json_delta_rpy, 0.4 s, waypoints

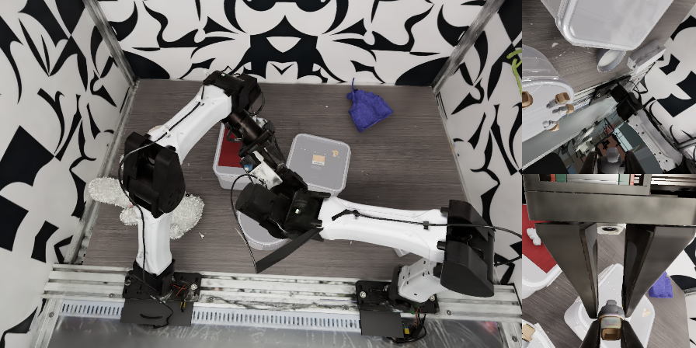R 254 4 203, 90 0 -45, 32 -70 64, 13. L 282 12 198, -39 -69 -61, 34 -72 60, 20. Camera -99 29 843, 47 3 -88, 5 -100 -1

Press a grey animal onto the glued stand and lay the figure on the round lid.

{"right": {"position": {"x": -3.0, "y": -0.5, "z": 2.7}, "rotation": {"roll": -0.4, "pitch": -0.2, "yaw": 0.4}, "grip": 0.36}, "left": {"position": {"x": 15.6, "y": 2.9, "z": -6.5}, "rotation": {"roll": 0.6, "pitch": -3.5, "yaw": 0.5}, "grip": 0.00}}
